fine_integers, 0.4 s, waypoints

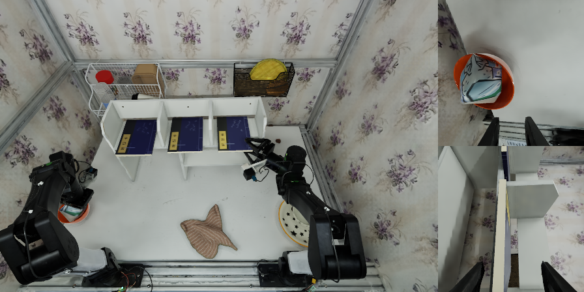R 374 -170 264, 64 77 0, 0 -1 100, 59. L 212 450 123, 3 23 -97, -20 -95 -24, 25. Camera -138 -65 864, 65 0 -76, 0 -100 0
37447,-17023,26363,6674,18151,18226,5938,21238,45047,12262,-28886,2948,-137,2501

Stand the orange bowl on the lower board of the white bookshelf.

35214,-18844,25280,6900,18604,18367,5994,21589,45330,10705,-28790,2924,-301,2600
